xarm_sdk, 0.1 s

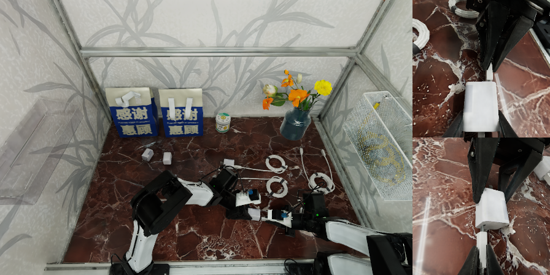R 182 -161 20, 25 78 -57, 96 -16 21, 11. L 207 -86 22, -21 -78 -59, -98 13 18, 35. Camera -111 84 875, 63 -1 -77, 0 -100 1
right.set_servo_cartesian([182.1, -161.4, 19.6, 159.7, -52.4, 97.0])
right.set_gripper_position(101)
left.set_servo_cartesian([206.5, -86.4, 22.4, 163.3, -51.6, -84.4])
left.set_gripper_position(313)

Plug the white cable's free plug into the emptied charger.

right.set_servo_cartesian([183.1, -159.6, 22.2, 158.2, -52.8, 98.5])
right.set_gripper_position(0)
left.set_servo_cartesian([206.6, -86.4, 22.5, 163.3, -51.6, -84.4])
left.set_gripper_position(0)
